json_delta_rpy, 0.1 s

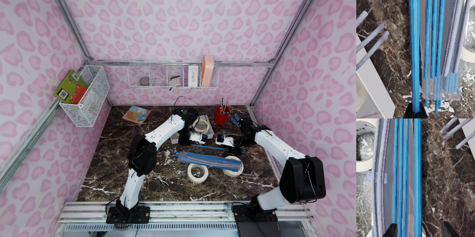R 287 -196 121, 8 49 -87, 98 -18 0, 44. L 325 11 128, -4 -16 -99, -98 19 0, 3. Camera -104 70 871, 64 -1 -77, -1 -100 0

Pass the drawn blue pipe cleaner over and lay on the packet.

{"right": {"grip": 0.47}, "left": {"grip": 0.00}}
